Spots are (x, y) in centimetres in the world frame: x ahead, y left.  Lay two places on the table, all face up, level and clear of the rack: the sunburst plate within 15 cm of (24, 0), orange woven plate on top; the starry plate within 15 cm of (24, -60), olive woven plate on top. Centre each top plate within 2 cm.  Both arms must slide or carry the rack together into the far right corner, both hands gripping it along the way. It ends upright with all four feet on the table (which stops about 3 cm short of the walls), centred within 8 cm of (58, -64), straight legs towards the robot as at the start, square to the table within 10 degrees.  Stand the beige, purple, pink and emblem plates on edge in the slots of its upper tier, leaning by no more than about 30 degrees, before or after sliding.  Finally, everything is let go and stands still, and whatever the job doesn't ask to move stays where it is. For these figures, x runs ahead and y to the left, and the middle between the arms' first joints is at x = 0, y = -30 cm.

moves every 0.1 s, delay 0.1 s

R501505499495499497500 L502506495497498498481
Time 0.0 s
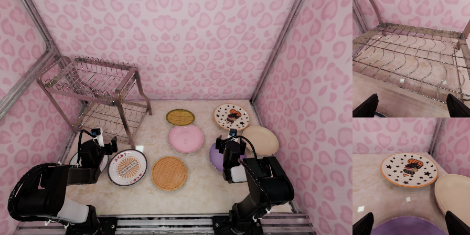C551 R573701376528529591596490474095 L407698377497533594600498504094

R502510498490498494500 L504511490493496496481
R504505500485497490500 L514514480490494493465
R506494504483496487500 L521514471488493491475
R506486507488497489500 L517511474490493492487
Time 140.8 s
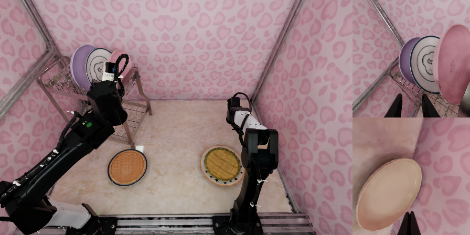C551 R605696391572566520561426528000 L430601371445501584573549547029

R529512535502505505500
R529513534503505505500
R528514533504505505500
R525513530504504505500
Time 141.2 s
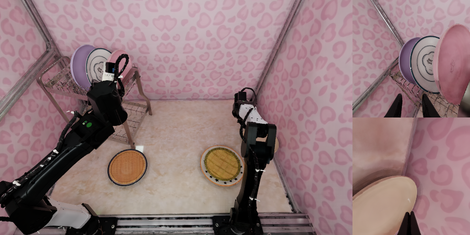C551 R615699401572568515564427523000 L430601371445501584573549547029

R518511523504503504500
R514511520504503504500
R512511518504502504500
R511511519505502504500
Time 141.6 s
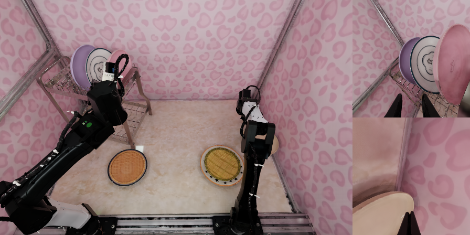C551 R620702406572569513566428520000 L430601371445501584573549547029

R511511516505503503500
R510509514505503503500
R508508513505502503500
R506506511505502503500
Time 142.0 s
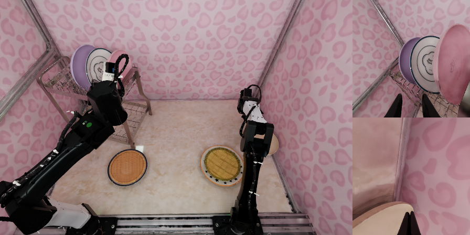C551 R623705408571569512567428519000 L430601371445501584573549547029

R506507511505502503500
R507508512505502503500
R508509512505502503500
R507509510505502503500
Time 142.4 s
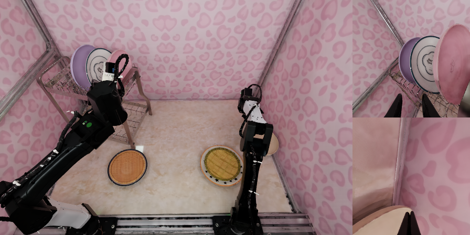C551 R624706410571569511567428517000 L430601371445501584573549547029

R505507508505501503500
R503505508505501503500
R502504508505501502500
R503504508505501502500
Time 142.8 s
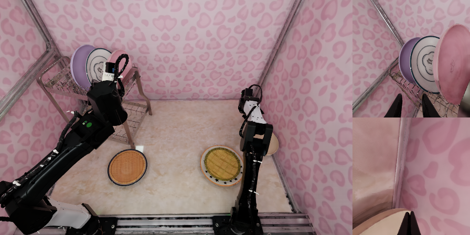C551 R624707410571570510568429517000 L430601371445501584573549547029

R503503508505501502500
R503503508505500502500
R503501507504500501500
R502500505503500501500
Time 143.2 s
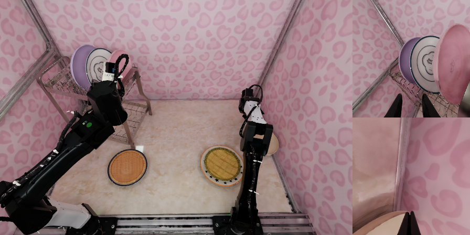C551 R625707411570571512569429515000 L430601371445501584573549547029

R500500504
R499500502
hold
hold
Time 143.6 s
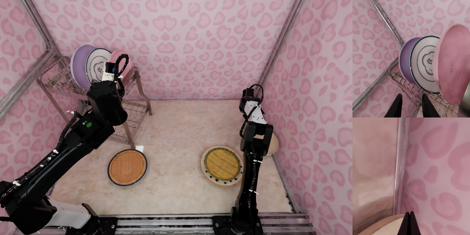C551 R625708412569571513570429513000 L430601371445501584573549547029

hold
R500501501501500499500
R500503503502500499500
R500510502
R500517500502500499500
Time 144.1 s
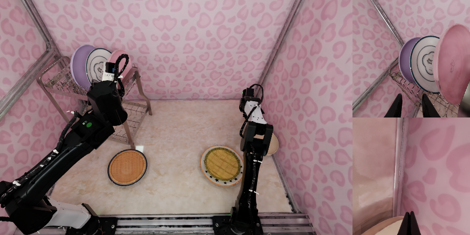C551 R625708413570570515569429512000 L430601371445501584573549547029

R499521495
R498519491
R497507489
R497494486503500499500
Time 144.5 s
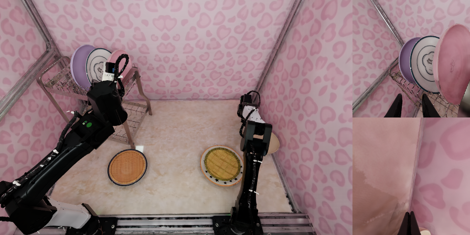C551 R625720409569571513569429514000 L430601371445501584573549547029

R496484484503500499500
R495483481
R495487478
R494491477
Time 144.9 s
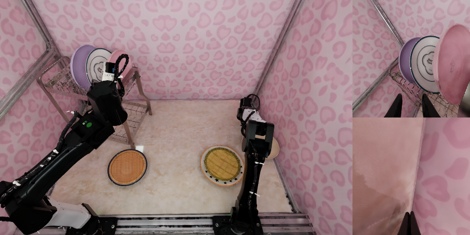C551 R624718405570570514569428512000 L430601371445501584573549547029

R494492476
R494492477
R494491477
R494489478501500500500
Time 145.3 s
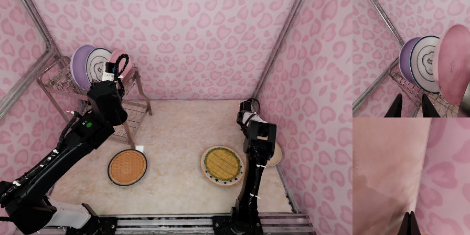C551 R622720397570571513569429514000 L430601371445501584573549547029

R495486481
R496484482501500500500
R497483487
R498482491500500500500
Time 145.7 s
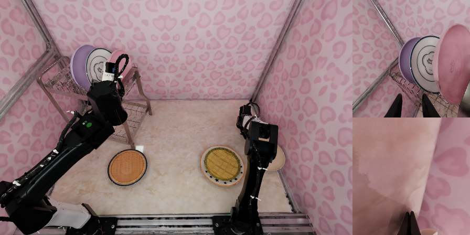C551 R620720391569571511570430515000 L430601371445501584573549547029

R499472497
R500463501
R502450507
R503440512504500499500
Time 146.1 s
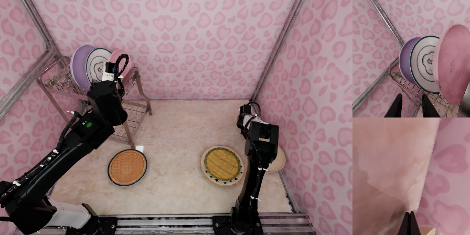C551 R620716392569572511570430516000 L430601371445501584573549547029

R502446507503500499500
R500456500
R498470494
R498478493
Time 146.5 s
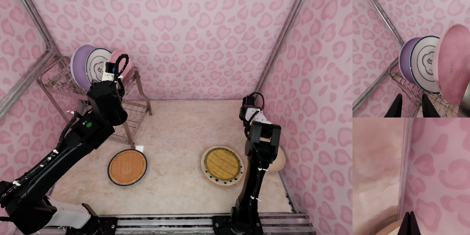C551 R621706396569571513569429514000 L430601371445501584573549547029

R498480494
R499480496
R500480498
R500484500503500499500
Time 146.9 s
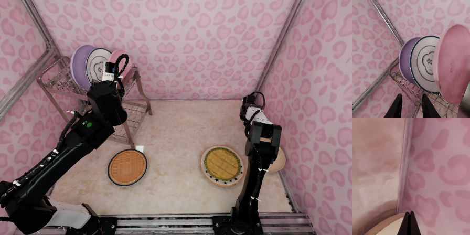C551 R621703395569571511570430515000 L430601371445501584573549547029

R500492501
hold
R501504500
R500504500
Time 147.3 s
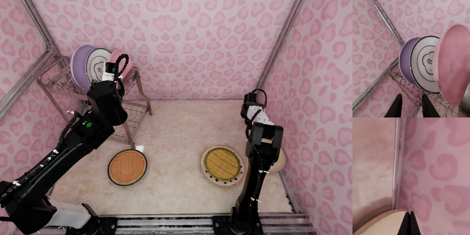C551 R621700395570571513569429513000 L430601371445501584573549547029

R500504500
R500504500
R501504500
R500504500
R500504500
R500503500
R501503500
R495503500502500501519 L498502500500503499512
R489502500504501502519 L496504499500506498512
R475501498508501504540 L487509495501510496520
R461496497511500505530 L477509490502512494514
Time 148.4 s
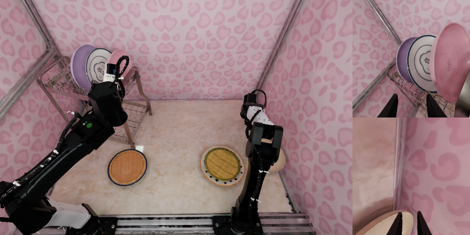C551 R620702394569571513570430512032 L430604372449503586575550543047

R461490498511499505516 L477504489503511493508
R459483501513499505514 L478503489504511492506
R460483500514500506513 L480508492504512493505
R457487495514500506507 L476517493502513494500
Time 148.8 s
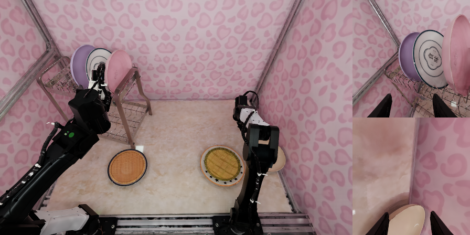C551 R607701393567572520572431507060 L420607368456504590582544538059

R465490495511500506500 L485511495502511495500
R464490496511499506500 L486508496504511494500
R463490496511499506500 L485510498505512494500
R457490492512499506500 L477516499505511494500
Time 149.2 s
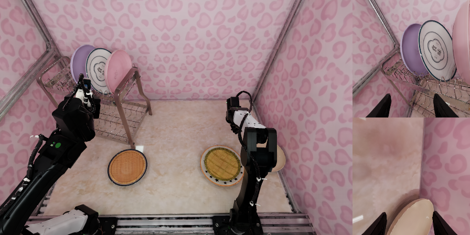C551 R596700391564572527575433503060 L411614366463506593586540531059

R464490495510499505500 L485506499506510494500
R464490495511499506500 L490502501508511494500
R464490494511500506500 L488503504508511495500
R459491490511499507500 L480510504508510495500
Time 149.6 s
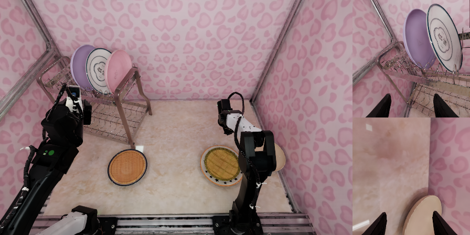C551 R585698389560572534577436500060 L403621367468508595590535527059

R466491494510499506500 L487503503508509496500
R466490494510499506500 L491502504509510496500
R465491493511500506500 L488501506510510497500
R459491490512499506500 L480507506509508497500
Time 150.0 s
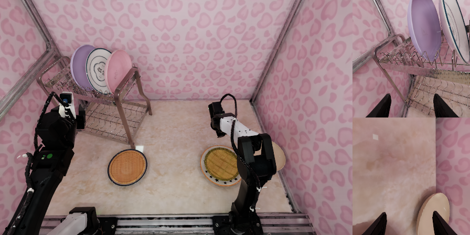C551 R573697387556572541580439497060 L394629368472509596592531524059

R467491492510499505500 L487501505508507498500
R468489492511499505500 L490501508508509499500
R469488492512500505500 L487503510509509499500
R463489489513500505500 L478512511508508499500
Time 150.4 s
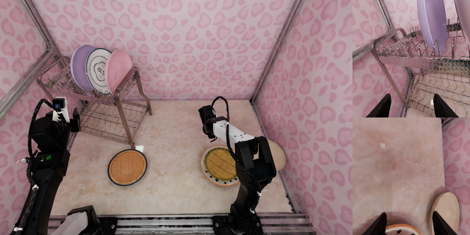C551 R561696384551571549583444496060 L387635370476508597594527522059

R470489492511500504500 L486507509507507499500
R470489493511500504500 L488503509507508500500
R471489492512501504500 L486501509509509501500
R466488489513501505500 L478508511508508500500
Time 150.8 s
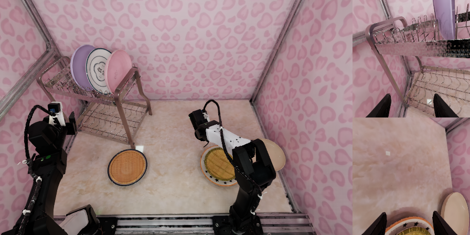C551 R549696382546568556585447494060 L379643373480509598596523518059

R471488491511500504500 L484508509506506500500
R472487492511500504500 L488507510506508500500
R472487492512501505500 L487504510508508501500
R467488490513500505500 L478511512507507501500
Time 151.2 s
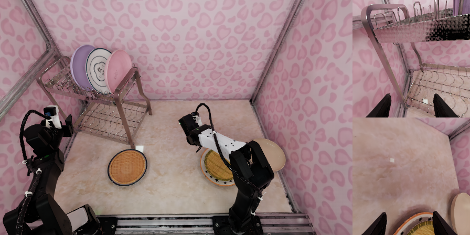C551 R538694380542565563587451493060 L372651376484509598597519514059

R472489490511500504500 L484510509506506501500
R472488491512500505500 L486509510506507500500
R473488491512501505500 L485507511507508501500
R467488490513500505500 L479513514507508500500
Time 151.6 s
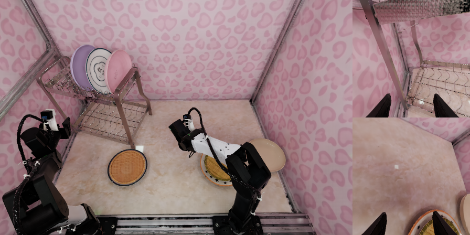C551 R527693377537561570589456492060 L365661380489511599599514510059

R472490491511500504500 L483508512506506500500
R472491492511500505500 L485503513507506501500
R471492492511501505500 L484498515507506501500
R466493491512500505500 L478504518506505501500
